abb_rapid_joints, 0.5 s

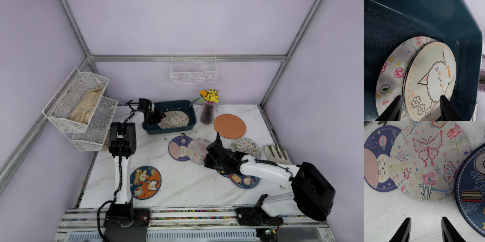R joints 44 79 42 -22 7 52, 246 -92 76, 44 25 -86, -10 -94 -32, 39. L joints -4 136 105 -22 32 -34, 572 175 59, 47 -56 -68, 14 -71 68, 45. Camera -131 58 877, 64 -1 -77, -2 -100 0
T_ROB_R: MoveAbsJ [43.7,79.5,41.5,-22.0,7.0,52.4], vmax, fine, tool0;
T_ROB_R: g_MoveTo 39.1;
T_ROB_L: MoveAbsJ [-4.2,136.5,104.6,-22.2,31.6,-34.2], vmax, fine, tool0;
T_ROB_L: g_MoveTo 45.4;

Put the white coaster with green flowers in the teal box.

T_ROB_R: g_MoveTo 38.2;
T_ROB_L: MoveAbsJ [-3.8,129.2,108.6,-37.3,28.7,-31.8], vmax, fine, tool0;
T_ROB_L: g_MoveTo 37.9;
